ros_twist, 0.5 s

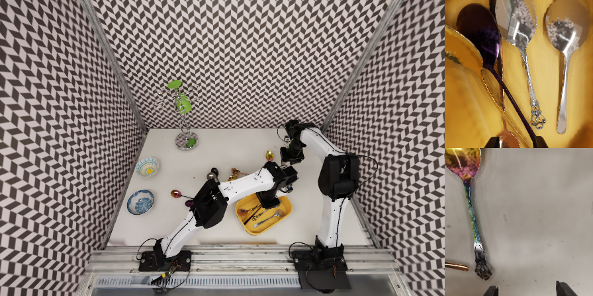R 415 -248 90, 2 3 -100, -4 -100 -3, 42. L 207 -104 83, 1 0 -100, -94 -33 0, 23. Camera -120 73 871, 63 0 -78, 0 -100 -1

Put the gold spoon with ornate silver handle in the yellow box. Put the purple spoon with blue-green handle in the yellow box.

right_twist: {linear: {x: 0.055, y: 0.074, z: -0.028}, angular: {x: 0.01, y: -0.03, z: 0.05}}
right_gripper: {position: 0.043}
left_twist: {linear: {x: 0.053, y: 0.303, z: -0.017}, angular: {x: 0.03, y: -0.03, z: -0.66}}
left_gripper: {position: 0.023}
